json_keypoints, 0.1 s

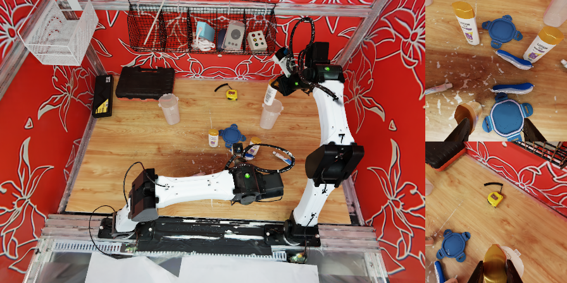R 493 -229 269, 53 45 -72, 63 -78 -2, 24. L 181 -88 166, 64 4 -76, 12 -99 4, 52. Camera -112 -10 908, 48 1 -88, 4 -100 1
{"right": {"points": [429.0, -283.1, 355.1, 479.5, -212.2, 269.6, 506.8, -246.3, 268.6]}, "left": {"points": [103.5, -93.6, 257.7, 185.1, -124.0, 167.5, 176.6, -52.6, 164.5]}}

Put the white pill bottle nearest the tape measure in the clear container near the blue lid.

{"right": {"points": [418.7, -295.2, 367.3, 482.5, -237.4, 283.1, 494.2, -253.6, 283.2]}, "left": {"points": [104.2, -98.5, 245.1, 184.4, -127.3, 153.3, 177.3, -55.8, 152.8]}}
